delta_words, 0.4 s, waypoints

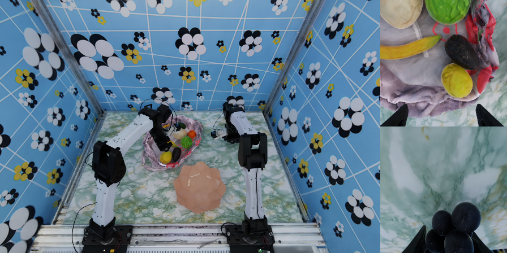R 248 843 599, 21 98 8, -2 -7 100, 48. L -142 763 509, 8 99 8, 54 3 -84, 84. Camera 888, 0 77 64, 100 0 0

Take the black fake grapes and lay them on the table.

R right 4 down 16 near 13 tipnear 4 ccw 1 tipright 1 close 42 L left 9 down 12 near 12 tipnear 5 ccw 1 tipleft 4 close 1
